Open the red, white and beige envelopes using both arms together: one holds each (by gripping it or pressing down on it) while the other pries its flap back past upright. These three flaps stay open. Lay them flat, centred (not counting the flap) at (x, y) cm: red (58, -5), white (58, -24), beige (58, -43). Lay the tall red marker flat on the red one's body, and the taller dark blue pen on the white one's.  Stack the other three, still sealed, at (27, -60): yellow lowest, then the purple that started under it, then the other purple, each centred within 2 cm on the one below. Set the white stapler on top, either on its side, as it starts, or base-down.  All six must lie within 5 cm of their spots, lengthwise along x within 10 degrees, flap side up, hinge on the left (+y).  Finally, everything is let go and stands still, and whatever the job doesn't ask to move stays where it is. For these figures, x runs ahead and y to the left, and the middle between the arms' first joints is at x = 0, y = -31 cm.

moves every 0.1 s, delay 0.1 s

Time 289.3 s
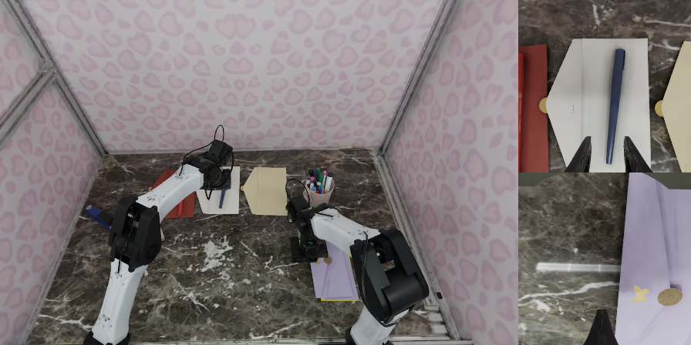C551 R535728337501600497600499505000 L461714407502588548600498501033

R505520499 L468471479494492500500
R506520496497500499500 L472474481495493500500
R508519495496500499500 L469484478494492500507
R508517495496500499500 L465496473493491499507
R508516495496501499500 L468504474493492500500
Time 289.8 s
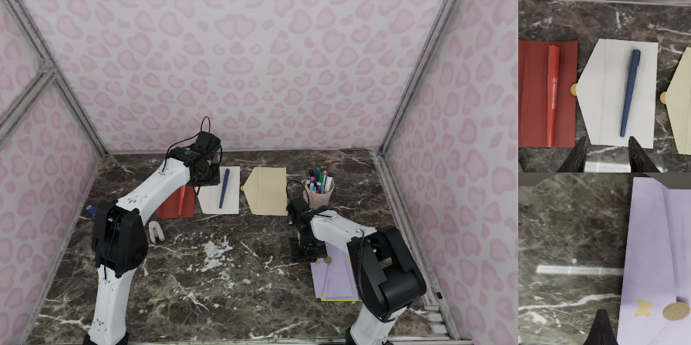C551 R535730338500600499600500505000 L452704401499589545600497508042

R510514494496500498500 L466505475494491499508
R512514493496500498500 L466504477495491499508
R512513493496500498500 L471502480496492498500
R513513492496500499500 L470500482497491498507
R513512493496500499500 L468501480497491498507
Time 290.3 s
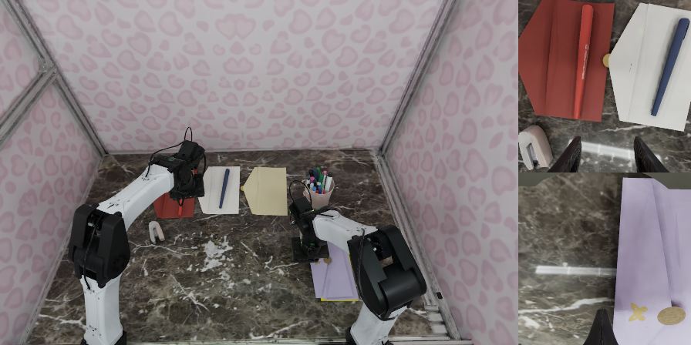C551 R536731338500600499600500505000 L440707390495593536598499518052

R513511493496500499500 L472502482498492498500
R512510494497500499500 L470501481497491498508
R512509493497500499500 L469501481498491498508
R511509493497500499500 L473501483498492498500
R509508494 L471505480497492498500
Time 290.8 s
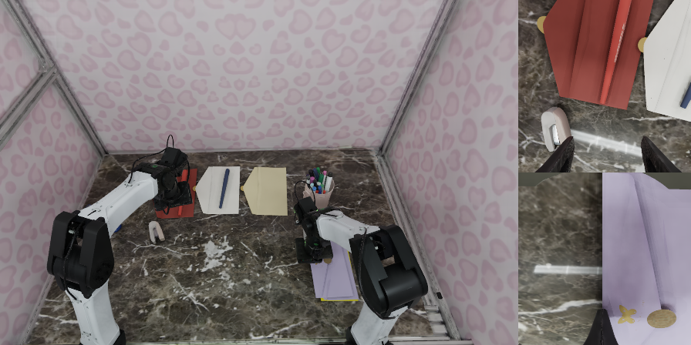C551 R540732338501600498600499505000 L428709381493595531596498527064

R507507494 L470508480497492498500
R506507494 L473510480496492498500
R505507494 L472514481496492499500
R502505495 L473518482497492499500
R500503496 L472520480497492499500
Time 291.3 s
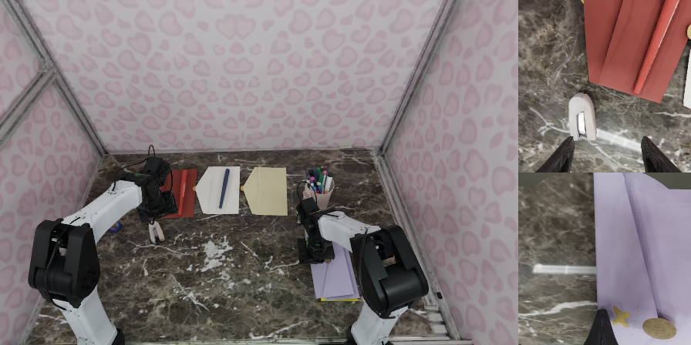C551 R541733338501600498600499505000 L417713372491596525593499536064

R498493497 L480513488498494499500
R497485497 L490503498500497499500
R497479498 L497498503
R497476501 L498498502
R496478501 L498498501
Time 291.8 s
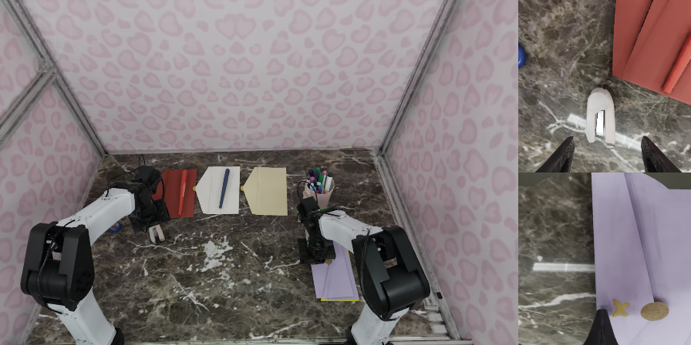C551 R541730337501600497600499505000 L412718368491597522591499541064

R497482499 L497498500
R497484498 L497498500
R496484499 L497498500
R495484500 L498498499
R495484501
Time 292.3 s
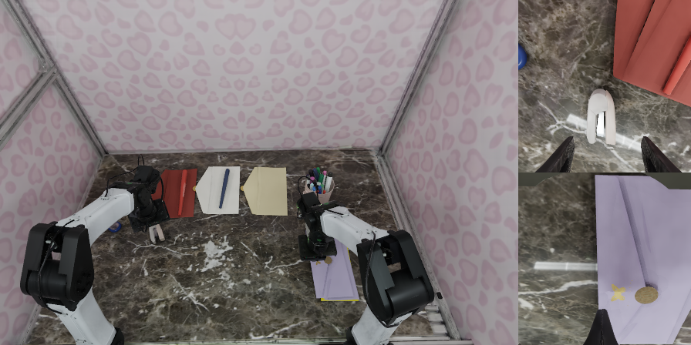C551 R541726337501600496600499505000 L411718368491597522591499542064

R496487501
R496490501
R497492500
R497492501
R496492502
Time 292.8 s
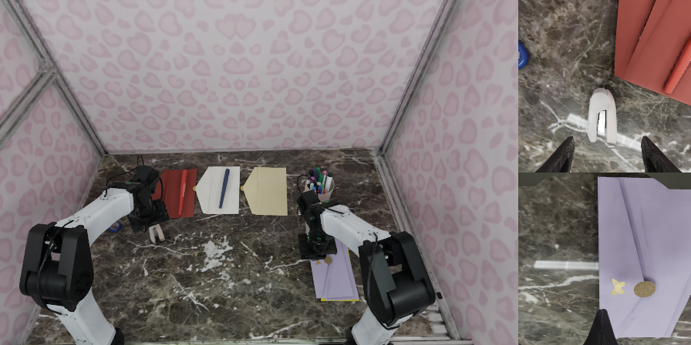C551 R541724337501600495600499505000 L411718368491597522591499542064

R496493502
R497494502
R498496501
hold
hold
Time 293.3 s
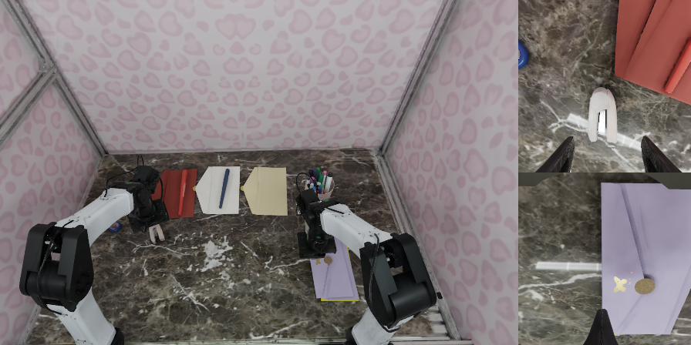C551 R540722337501600496600499504000 L411718368491597522591499542064

hold
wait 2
R494514500 L498509505500498500500
R489528500 L496517509500497500500
R489532500 L496519510
R495536498 L497526509
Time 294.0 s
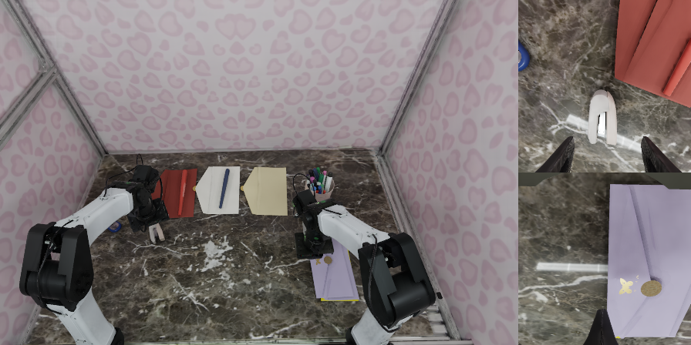C551 R537724337501600498600499505000 L411718369491597523591498542064

R500532499 L499531505
R502528499 L500534503
R502525499 L500538499
R503520499 L499538496
R503516498 L499535496
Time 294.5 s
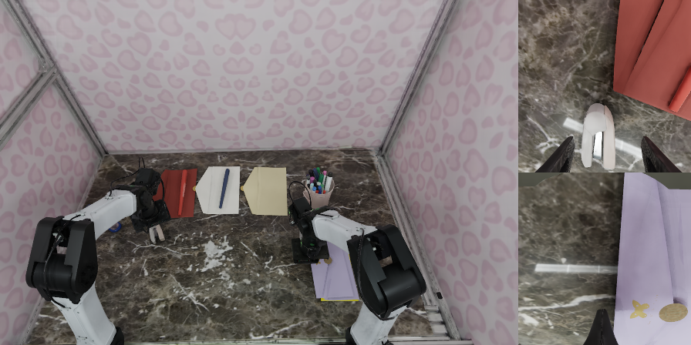C551 R536731337501600497600499505000 L410723372491597524590498543064

R506513497 L499527497
R510512495 L499521497
R510512494497500499500 L499518496498499500495
R508512494497500499500 L499518494497499500495
R506511494497499499500 L499518493496499500495
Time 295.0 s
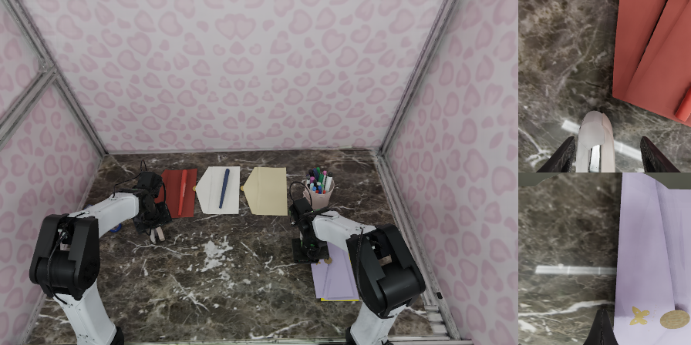C551 R537733338500600498600500504000 L410728372491596526590497543061

R505511494497499499500 L499516493496499500495
R506511494497499499500 L500510495498499500495
R506511494497499499500 L500504498500499500495
R505509495 L500500500500499500495
R503506497 L500499501500500500495
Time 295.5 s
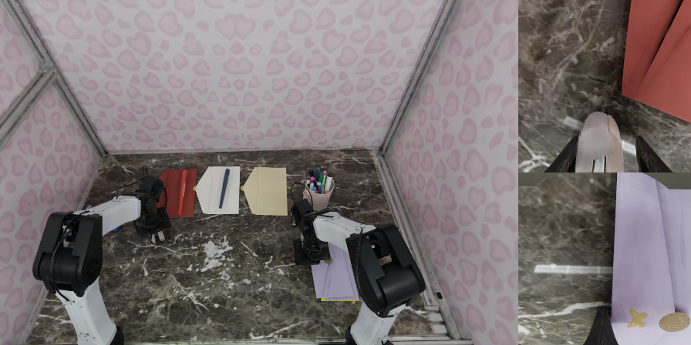C551 R538734337501600497600499504000 L410733370491597522590499544053

R501504499 L500499501500500500495
R501504499 L500499501500500500495
R501504499 L500499501500500500495
R501504499 L500499501500500500495
R501504499 L500499501500500500495
